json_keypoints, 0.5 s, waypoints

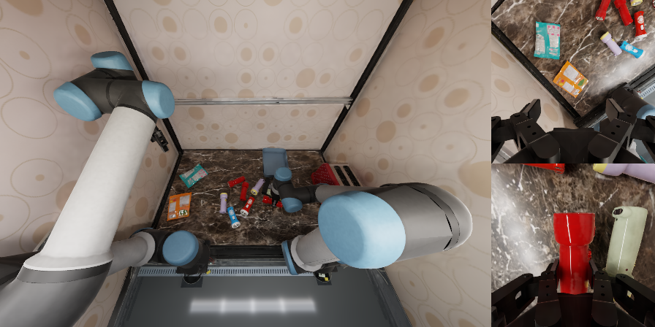R 274 -122 41, -1 -1 -100, 94 -35 0, 34. L 319 396 468, 0 0 -100, -65 -76 0, 85. Camera -127 56 884, 64 -1 -77, -1 -100 0
{"right": {"points": [274.3, -120.9, 161.2, 248.3, -112.2, 41.4, 298.8, -131.0, 41.1]}, "left": {"points": [319.1, 395.3, 588.3, 284.8, 355.9, 468.2, 352.7, 435.8, 468.4]}}

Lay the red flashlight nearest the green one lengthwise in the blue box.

{"right": {"points": [280.5, -121.0, 244.1, 270.7, -117.9, 124.1, 289.6, -125.4, 124.1]}, "left": {"points": [319.2, 395.3, 588.2, 284.9, 355.9, 468.1, 352.8, 435.9, 468.2]}}
